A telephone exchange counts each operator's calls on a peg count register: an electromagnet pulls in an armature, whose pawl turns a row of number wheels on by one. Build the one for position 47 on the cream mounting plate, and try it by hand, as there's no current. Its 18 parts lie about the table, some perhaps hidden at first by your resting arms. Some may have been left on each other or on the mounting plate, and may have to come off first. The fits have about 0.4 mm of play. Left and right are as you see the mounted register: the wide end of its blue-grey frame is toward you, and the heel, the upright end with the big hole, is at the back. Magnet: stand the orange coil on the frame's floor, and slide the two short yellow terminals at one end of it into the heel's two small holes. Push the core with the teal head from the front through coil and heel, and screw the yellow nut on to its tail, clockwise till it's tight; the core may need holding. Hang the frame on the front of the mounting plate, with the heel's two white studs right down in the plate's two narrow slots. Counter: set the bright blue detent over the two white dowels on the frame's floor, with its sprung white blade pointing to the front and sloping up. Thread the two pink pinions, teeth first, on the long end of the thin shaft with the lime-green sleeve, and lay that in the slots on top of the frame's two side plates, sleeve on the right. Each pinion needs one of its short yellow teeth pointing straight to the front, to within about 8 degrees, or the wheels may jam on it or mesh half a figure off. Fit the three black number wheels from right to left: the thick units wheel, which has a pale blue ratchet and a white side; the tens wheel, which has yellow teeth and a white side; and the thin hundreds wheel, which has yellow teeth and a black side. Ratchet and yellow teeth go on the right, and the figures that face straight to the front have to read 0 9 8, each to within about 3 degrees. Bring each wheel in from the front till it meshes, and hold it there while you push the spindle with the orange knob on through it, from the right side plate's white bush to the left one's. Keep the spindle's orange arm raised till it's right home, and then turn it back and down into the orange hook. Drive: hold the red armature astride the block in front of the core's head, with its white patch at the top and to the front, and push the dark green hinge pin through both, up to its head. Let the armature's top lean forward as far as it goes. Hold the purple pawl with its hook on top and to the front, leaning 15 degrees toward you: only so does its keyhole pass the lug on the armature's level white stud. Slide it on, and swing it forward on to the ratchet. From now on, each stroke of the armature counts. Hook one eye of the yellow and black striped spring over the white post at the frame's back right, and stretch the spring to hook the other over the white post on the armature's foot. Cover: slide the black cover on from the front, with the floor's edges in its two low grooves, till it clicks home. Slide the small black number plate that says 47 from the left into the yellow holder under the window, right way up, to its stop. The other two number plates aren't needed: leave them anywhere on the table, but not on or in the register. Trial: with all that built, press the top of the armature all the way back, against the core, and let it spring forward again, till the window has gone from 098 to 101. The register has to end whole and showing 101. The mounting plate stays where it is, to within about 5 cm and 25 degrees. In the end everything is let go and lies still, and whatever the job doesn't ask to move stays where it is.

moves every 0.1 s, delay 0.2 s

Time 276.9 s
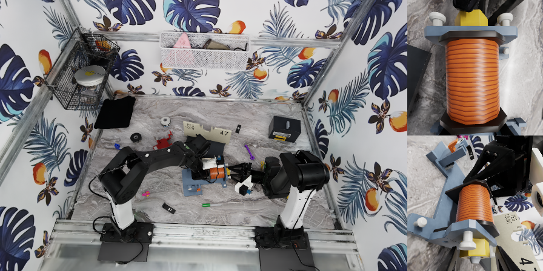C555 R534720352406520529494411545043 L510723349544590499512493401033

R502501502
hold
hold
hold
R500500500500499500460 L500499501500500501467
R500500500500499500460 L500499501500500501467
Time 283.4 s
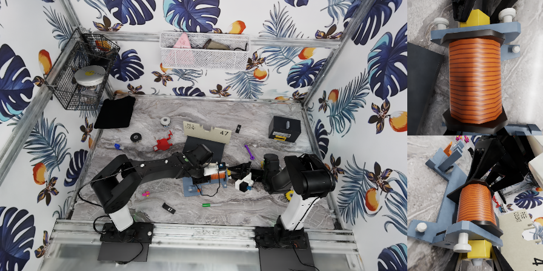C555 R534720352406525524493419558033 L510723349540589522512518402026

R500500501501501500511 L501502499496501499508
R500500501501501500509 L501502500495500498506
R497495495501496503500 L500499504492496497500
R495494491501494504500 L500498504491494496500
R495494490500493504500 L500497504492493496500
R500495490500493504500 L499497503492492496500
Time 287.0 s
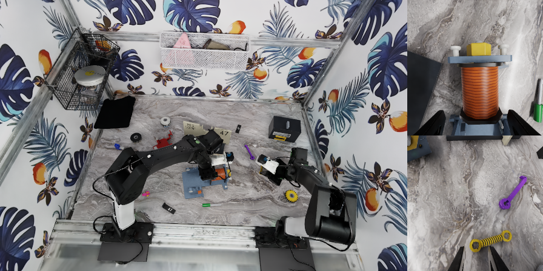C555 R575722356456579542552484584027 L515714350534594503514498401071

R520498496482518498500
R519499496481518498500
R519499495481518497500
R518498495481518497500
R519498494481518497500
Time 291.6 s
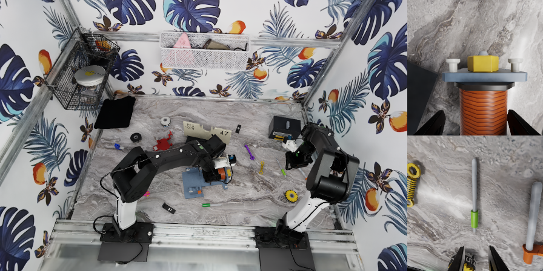C555 R604719356488599491597513521027 L519721351535593506517500401071

L503512495
L503512495498500502500
L503510495
L502506496
L501502499
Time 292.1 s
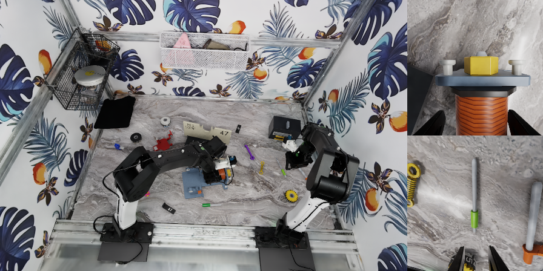C555 R604719356488599491597513521027 L520724350534594505517499401071

hold
L499500501500500500466
L499500501500500500466
L499500500500500500483
L499500501500500500485
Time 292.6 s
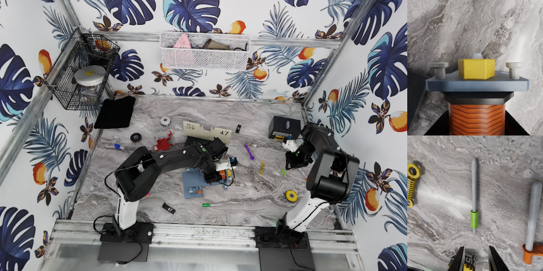C555 R604719357488599492597513521027 L520724349534594505517499401054

L499500501500500500485
L499500500500500500485
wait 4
L496488497498500502490
L492475494497499504490
L491462501498494503490
L493449509500488501490
L496448519503482497490
L499448529506478494490
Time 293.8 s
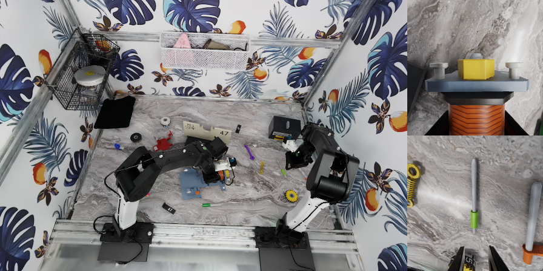C555 R604719357488599492597513521027 L517722348527596501520496402054

L497453532507476493490
L495457532507475493490
L495459531507475493490
L495458530507475493490
L496456531507475492490
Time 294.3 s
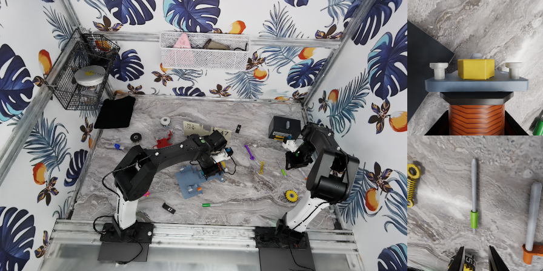C555 R604719357488599492597513521027 L513718355523597509545498411054

L497456532508474492490
L496457531508474493490
L495459531508474494490
L494461531507475494490
L493463531507474494490
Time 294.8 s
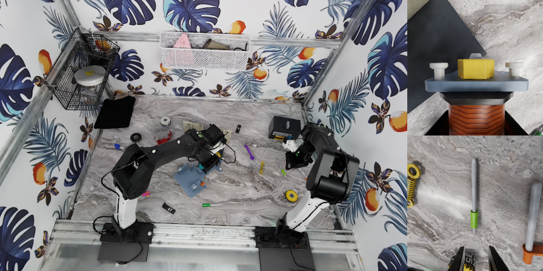C555 R604719357488599492597513521027 L510713362520597517568499427054

L491467531506474495490
L491470530506474496490
L491473530505475497490
L490474529505475497490
L490474530505475497490
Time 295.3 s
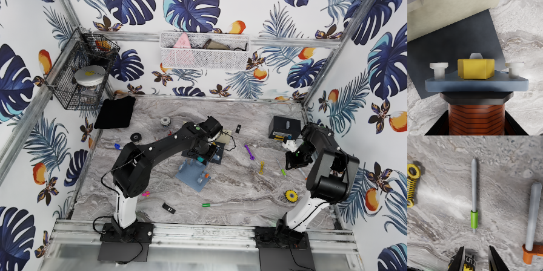C555 R604719357488599492597513521027 L507708370515596524586499449054

L490473531506476497490
L494475533507480497490
L497478532507485498490
L499480529506489498490
L499481524506493498490
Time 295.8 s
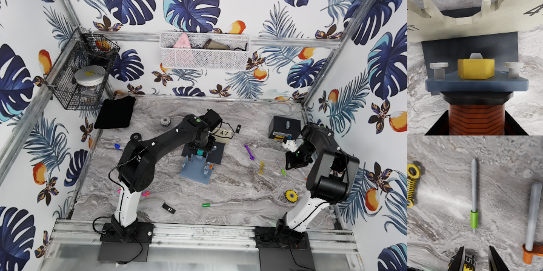C555 R604719357488599492597513521027 L505707378509596528596500472054

L499481521506495498490
L500480519506496498490
L502479521507497497490
L502480521507498497490
L502480521507498497490
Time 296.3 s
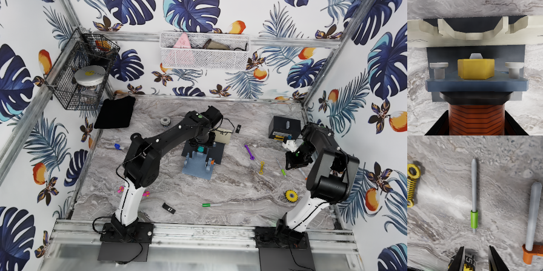C555 R604719357488599492597513521027 L505709382507596527597500476054

L502479521507499497490
L503478518507499497490
L502477515507499497490
L502477514507499497490
L502477513507499497490
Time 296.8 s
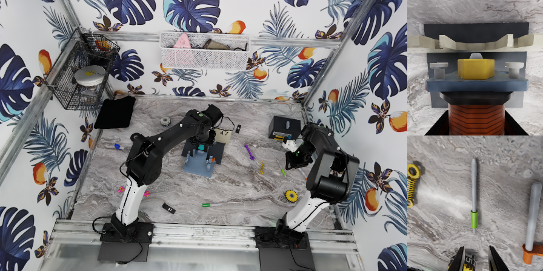C555 R604719357488599492597513521027 L505710385507596528597500477054

L502476513507499497490
L502476513507499497490
L501479512506499498490
L499485508505499499490
L498491504
L498495501
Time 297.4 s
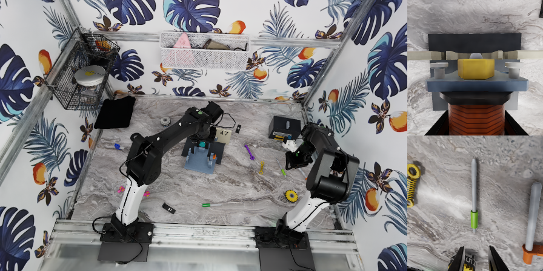C555 R604719357488599492597513521027 L506705388509594532597498478054

L500495500
L500495499
L500495499
L500496499
L500496499
L500496499
L500496499
L500497499
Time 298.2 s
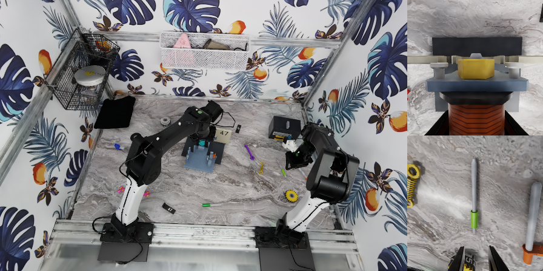C555 R604719357488599492597513521027 L506705388508594533597499478054

hold
L500502499
L500503499
L500503499
L500503499
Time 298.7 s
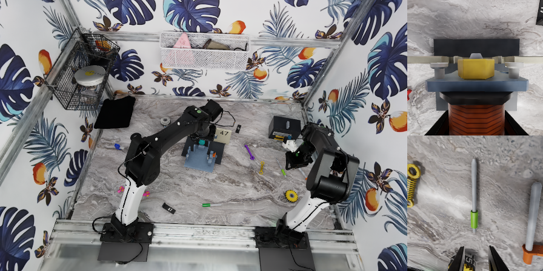C555 R604719357488599492597513521027 L506703388509594534597499478054

L501502500
L501502500
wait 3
L502502502
L503503504
L504504507
L505504509
L505506511
L504510511
L502513508
L500513507
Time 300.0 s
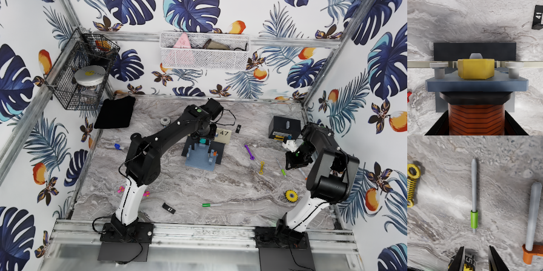C555 R604719357488599492597513521027 L507702390510593535597498477054

L499511506
L500509505
L500508505
L500508505
L500508504
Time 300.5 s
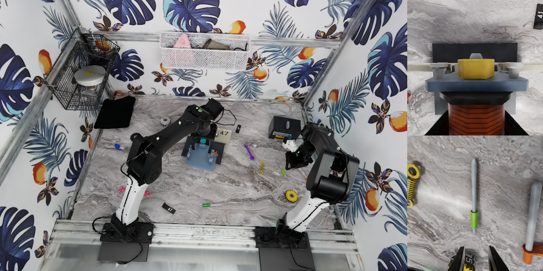C555 R604719357488599492597513521027 L507703390510593535597499477054

L499506503
L500503502
L501499502
L501498502
L501498502
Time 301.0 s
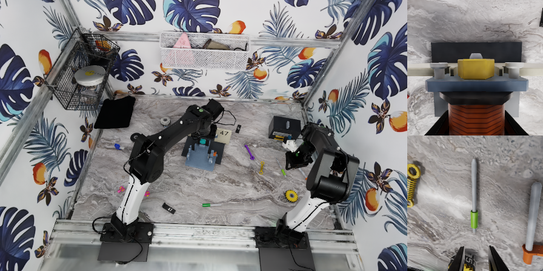C555 R604719357488599492597513521027 L507706391508594533597500477054

L502498502
L501498502
L501499502
L501499502
L501499502
L501499502
L501499502
L502502502
L502504503
L502507503
L502510503
L502513503
L502516503
L502514503
L501514503
L501515502
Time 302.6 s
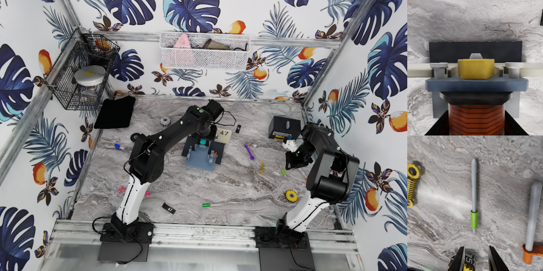C555 R604719357488599492597513521027 L507707391509594532597499477054

L501515502
L501511502
L501508502
L501507502
L502506502
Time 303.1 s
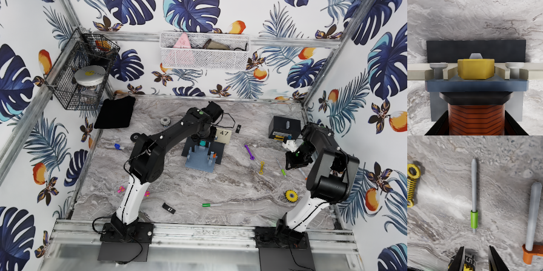C555 R604719357488599492597513521027 L507710391508594532597499477054

L501506502
L502504502
L501502502
L501501502
L501501502
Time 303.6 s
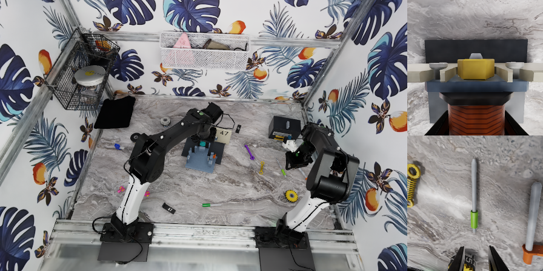C555 R604719357488599492597513521027 L507711391508594532597499477054

L501501502
L501501501
L501501501
L501501501
L501501502
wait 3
L500501501500500500515
L500501500500500500515
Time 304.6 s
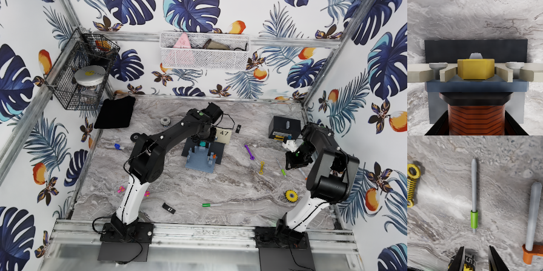C555 R604719357488599492597513521027 L507711391508594532597499477054

L498495495499500501512
L490494479493500505500
L486484470491502507500
L486471466491503507500
L475460476496508508466
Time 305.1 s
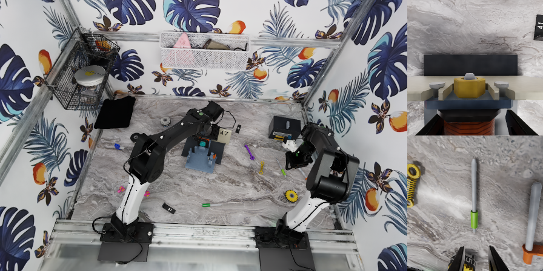C555 R604719357488599492597513521027 L510709395513591539597496478067

L463456486499513509466
L452461493501517512482
L442470499501517513500
L440478499500518514500
L444483498499520514500
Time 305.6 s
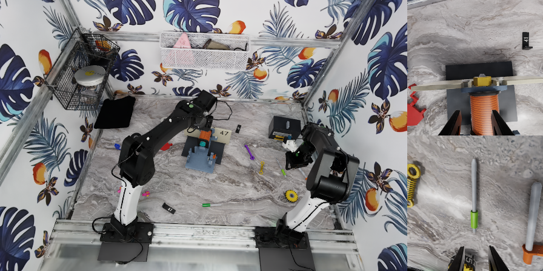C555 R604719357488599492597513521027 L500689400516585550595500469034

L451483498499521513500
L454482498500522512500
L455481498501522511500
L456479499502521510500
L458486493501518509500
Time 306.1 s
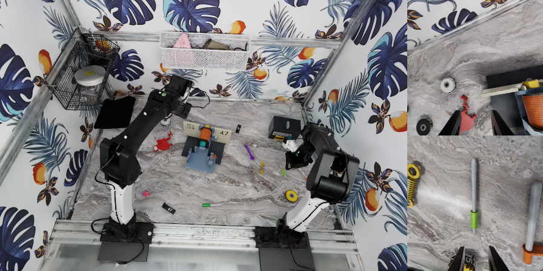C555 R604719357488599492597513521027 L477676410513579559589517457034

L461495487500515508500
L468502481498512507500
L472513473496508507500
L474520467494505506500
L476525463493503505500
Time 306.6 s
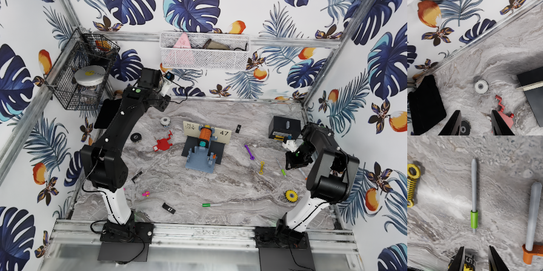C555 R604719357488599492597513521027 L457669414511573568583531453034

L477527462492501505500
L478529461492500504500
L481531460491499504500
L480533458491499504500
L479533458491499505500
